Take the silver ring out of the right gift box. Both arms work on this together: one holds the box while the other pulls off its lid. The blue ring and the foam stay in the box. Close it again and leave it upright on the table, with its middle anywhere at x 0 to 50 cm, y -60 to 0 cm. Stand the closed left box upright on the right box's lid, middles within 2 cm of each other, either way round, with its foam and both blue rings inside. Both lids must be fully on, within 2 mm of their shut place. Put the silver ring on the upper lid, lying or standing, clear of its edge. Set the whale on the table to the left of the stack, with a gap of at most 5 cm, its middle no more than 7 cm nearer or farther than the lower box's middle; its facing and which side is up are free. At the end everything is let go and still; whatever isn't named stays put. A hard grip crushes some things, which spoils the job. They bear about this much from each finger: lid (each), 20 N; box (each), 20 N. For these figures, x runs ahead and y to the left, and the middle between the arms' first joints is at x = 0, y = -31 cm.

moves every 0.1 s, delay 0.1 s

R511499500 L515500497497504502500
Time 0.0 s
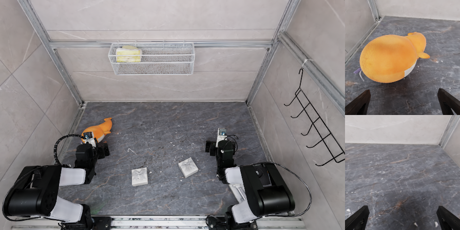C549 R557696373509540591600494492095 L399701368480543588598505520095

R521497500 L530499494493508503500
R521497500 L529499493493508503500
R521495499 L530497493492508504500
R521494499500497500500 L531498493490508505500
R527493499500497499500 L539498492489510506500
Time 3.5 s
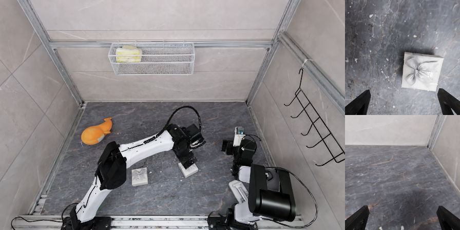C549 R577693373509540591600494492095 L517697351518597516551505414095

L500509484492506507500
L502509486493505506500
L503509488494505506500
L503509488495505506500
L503508488495505505500
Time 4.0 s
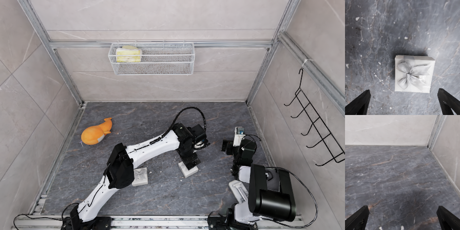C549 R577693373509540591600494492095 L520699350516598511547502412095

L502509488495504505500
L500507489495503505500
L497506490496503505500
L495506490496502505500
L494505491497502504500
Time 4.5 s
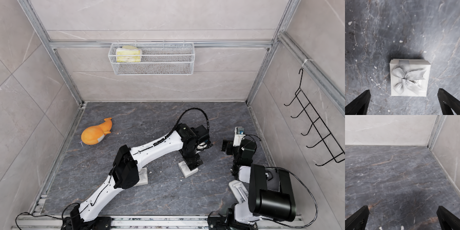C549 R577693373509540591600494492095 L522700349515599509545501411095

L496505491497502504500
L496505492497502503500
L497505493497502503500
L498504495498501502500
L498503498
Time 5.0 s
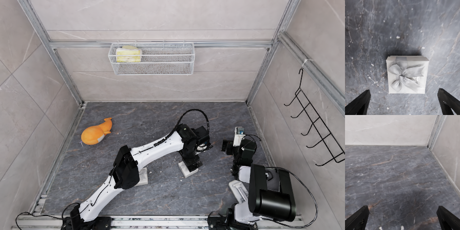C549 R577693373509540591600494492095 L521701347512599506544500410095

hold
hold
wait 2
L500508498
L499516495
L499525495500501500500
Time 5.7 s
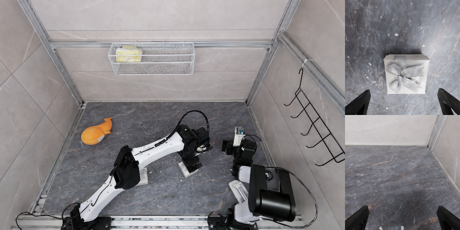C549 R577693373509540591600494492095 L520704346510599505544500410095

L504521499502501497500
L511508504504500494500
L512503507504500493500
L510496506504500494495
L506495503503500496495
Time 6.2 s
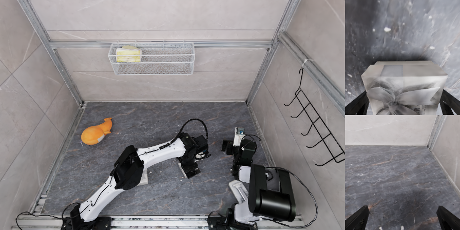C549 R577693373509540591600494492095 L520715345508600503543500410094

L503494502502500497495
L502493501502500497495
L501493501502500498495
L501492501502500498495
L502489502502500497495
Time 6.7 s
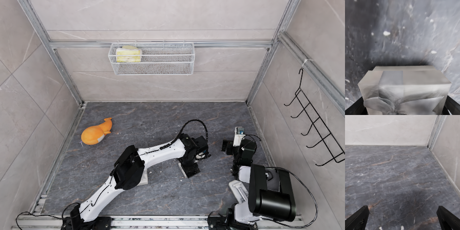C549 R577693373509540591600494492095 L520716345509600504543500410085

L502489502502500498495
L502491502502500498495
L501495501501500499495
L501498501500500500495
L500501500500500500495
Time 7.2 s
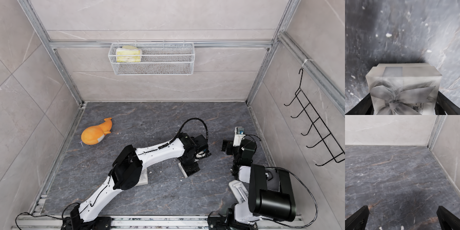C549 R577693373509540591600494492095 L521713345512599505543500410077

L500501500500500500495
L500501500500500500495
hold
hold
hold
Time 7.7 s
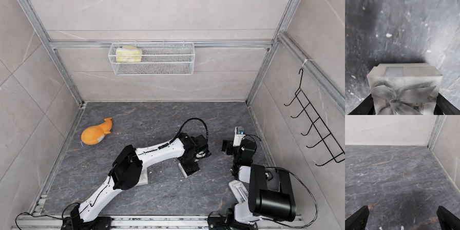C549 R577693373509540591600494492095 L521713345512599505543500410073

L497491501499498501508
L493482502499496501500
L490481504497488501500
L486483506496480501500
L483486507495474501500
L482488509494471500500
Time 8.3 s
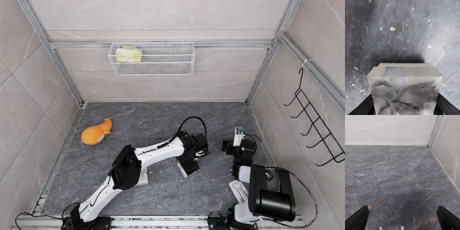C549 R577693373509540591600494492095 L519711345509600504550499413073

L481490510494470500500
L480493508493469501500
L479496505492469502500
L478498503492469502500
L478498503492469502500
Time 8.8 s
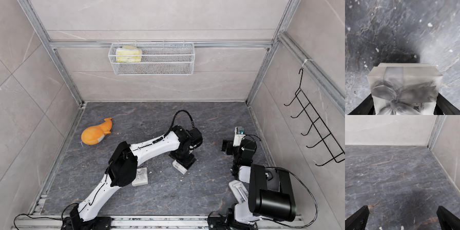C549 R577693373509540591600494492095 L512709348508600501578495437073

L478497504492469502500
L480496505492469501500
L480497505492469501500
R487502494499497500500 L480497504492470502500
R473505487499493501500 L481497504492470502500
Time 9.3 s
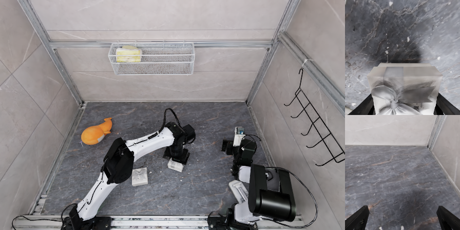C549 R577693373509540591600494492095 L505709350507600496593492464073

R474507486499493501500 L485497502494477502500
R466515481496491501500 L485497500494479502500
R463517479496491501500 L486497500494480501500
R456516476496489501500 L485497501494480501500
R469514481497493501500 L488497502495484501500
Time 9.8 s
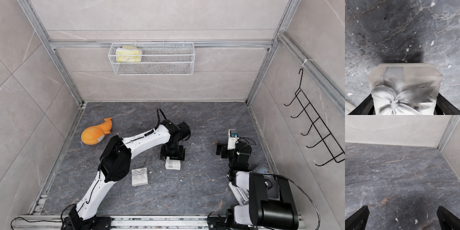C549 R564693367498539592600494505095 L499709350507599492599492491073

R471514481497493501500 L489497504496483501500
R469516479496493501500 L489497503496483501500
R460516475496490502500 L487498502495481501500
R471512481497493502500 L489497503496484501500
R473514481496494501500 L489497503496483501500
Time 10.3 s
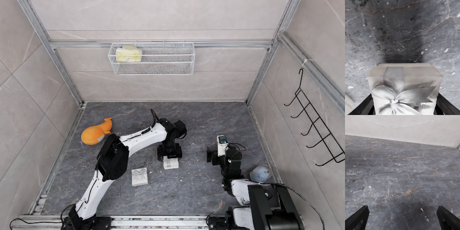C549 R552695361487540591599495516095 L496709351507599490600493507073

R470517479496494501500 L488498503495482501500
R462518474495491501500 L487498503494481501500
R474515479496494501500 L489498503495484501500
R476512481497495501500 L489498503496484501500
R473515479497495500500 L488498502495483501500
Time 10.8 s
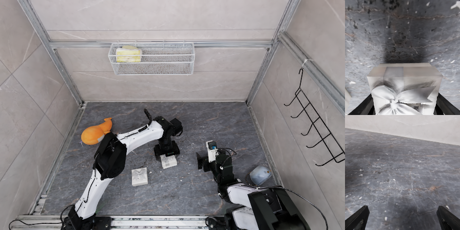C549 R540697355476541588596496527095 L493709352509599487597495524073

R464518474496492500500 L487498502495481501500
R476516481496495500500 L489497503496484501500
R479515482497496500500 L488499503495483501500
R475515481497495500500 L489499502495482501500
R466516475497492500500 L487501502494481501500
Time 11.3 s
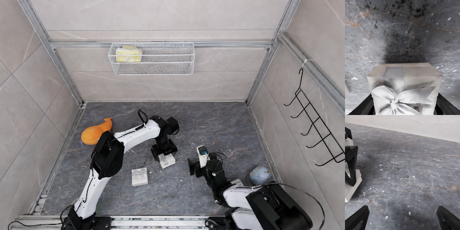C549 R528700348467542585593497538095 L490709353510598486592496540073

R478514481497495500500 L489500502495484501500
R479512483498496500500 L492502502497488500500
R476513482498496500500 L493505501497492500500
R466515477497492500500 L493508500497494500500
R476509484498495500500 L494506501498495500500
